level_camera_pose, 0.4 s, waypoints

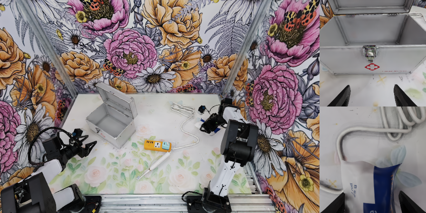R 283 795 534, -35 89 30, 69 3 72, 78. L -373 766 417, 50 40 77, 83 2 -55, 64. Camera 868, 1 76 65, 100 -1 0
R571699383465589530569503572078 L407691354550540577583502445064

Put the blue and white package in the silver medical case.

R570695385464587533569501573071
